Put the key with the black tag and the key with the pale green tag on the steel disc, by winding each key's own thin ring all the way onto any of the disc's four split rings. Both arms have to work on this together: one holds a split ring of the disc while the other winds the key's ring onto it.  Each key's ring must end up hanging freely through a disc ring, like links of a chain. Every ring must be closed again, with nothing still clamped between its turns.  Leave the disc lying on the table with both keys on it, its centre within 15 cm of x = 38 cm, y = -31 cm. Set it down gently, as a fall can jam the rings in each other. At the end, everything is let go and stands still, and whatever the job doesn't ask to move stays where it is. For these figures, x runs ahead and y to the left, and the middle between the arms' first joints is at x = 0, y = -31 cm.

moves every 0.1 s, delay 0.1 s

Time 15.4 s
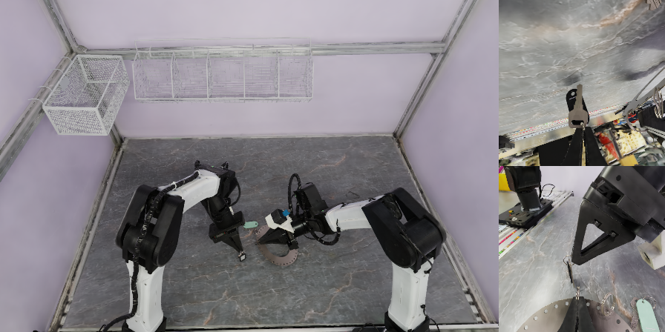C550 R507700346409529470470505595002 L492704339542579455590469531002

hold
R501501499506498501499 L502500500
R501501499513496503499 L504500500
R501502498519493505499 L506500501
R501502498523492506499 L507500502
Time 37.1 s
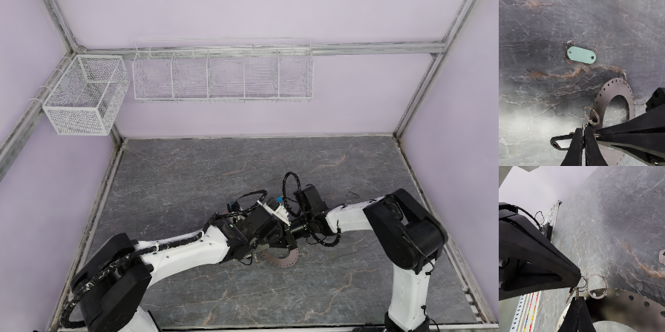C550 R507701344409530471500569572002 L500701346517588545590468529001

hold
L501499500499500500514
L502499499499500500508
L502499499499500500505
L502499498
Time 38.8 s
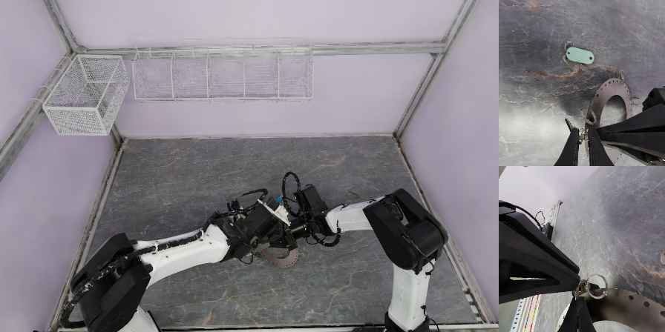C550 R507701344409530471500569572002 L500700346517588545590467530008

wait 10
L499496499
L498493498
L497490497
L497486497
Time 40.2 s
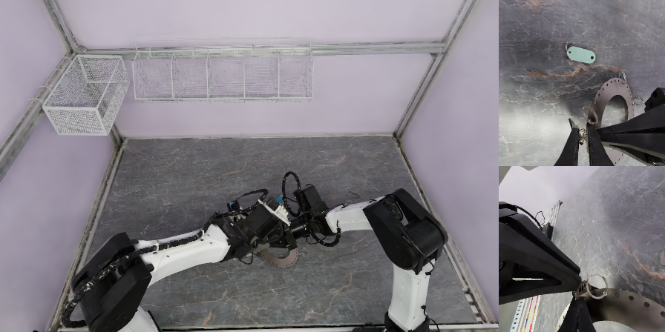C550 R507701344409530471499569572002 L500700346516588544590469530008

L497482497
L497479498
L498482498
L498486499
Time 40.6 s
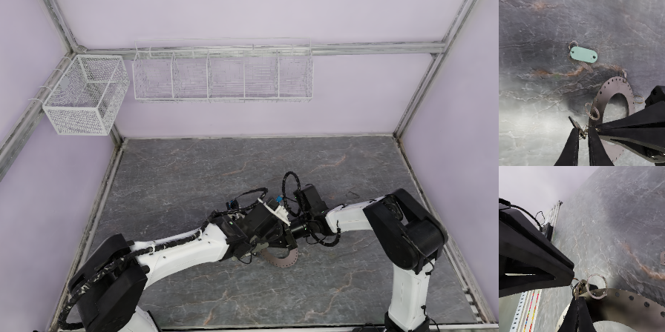C550 R507701344409530471499569572002 L499698345516589544590469530008

L499490499
L499490499
L500490500
L500490500
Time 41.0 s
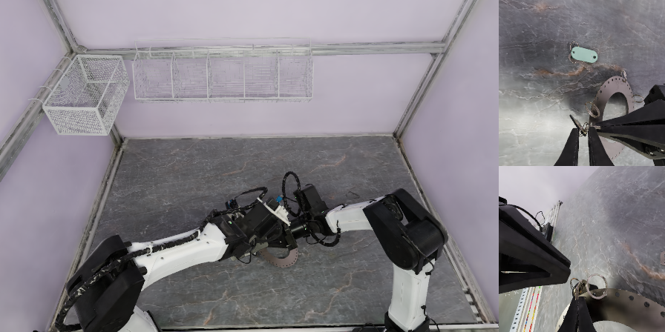C550 R507701344409530471499569572002 L499697345516589543590469530008

L501491500
L501493501
L500497500
hold
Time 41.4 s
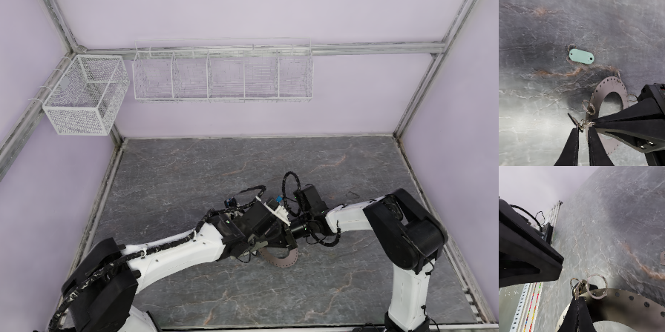C550 R507701344409530471499569572002 L499695345517588545590467530008

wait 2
L500502500498506495500
L500504500496511491500
L500507499494517487500
L501509500494520485500
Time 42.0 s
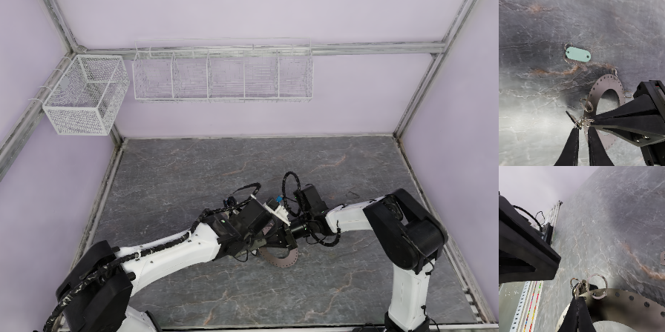C550 R507701344409530471499569572002 L498695345525588541589462527008

L505510498493523484500
L509508497494524483500
L510506496494525482500
L510505495495525481500
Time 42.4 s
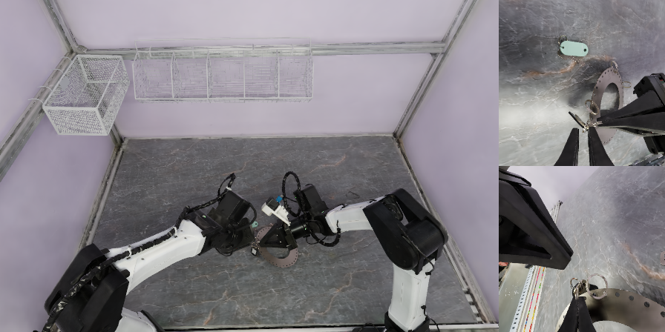C550 R507701344409530471499569572002 L497697346543586529586451516008

L509506494495526481500
L509509493494526481500
L509512492493526482500
L508511491493526481500
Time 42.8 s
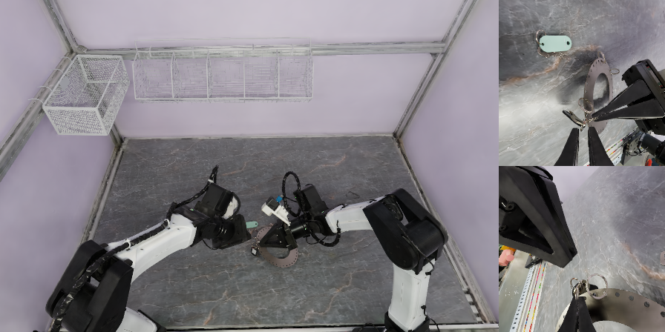C550 R507701344409530471499569572002 L498699346562578511578437503008

L508507493494525480500
L507502495495525479500
L508499495497519483500
L507498493498514488500
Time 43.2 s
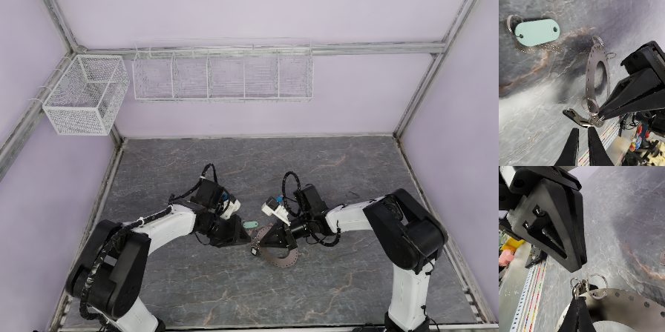C550 R507701344409530471499569572002 L499700346573568496568427494008

L506498491499509492500
L504499495499506494500
L503501496499504496500
L503501497498503496500
